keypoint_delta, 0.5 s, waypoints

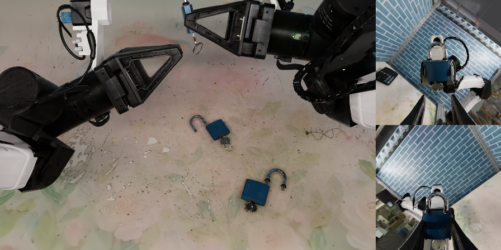R 5 370 408, -99 -14 8, -3 66 75, 37. L -27 401 379, 90 -33 30, 2 -63 -77, 39. Camera 716, -1 83 56, 100 1 0

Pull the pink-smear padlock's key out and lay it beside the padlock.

R501495503501512539504462485 L522488512497492500495495509
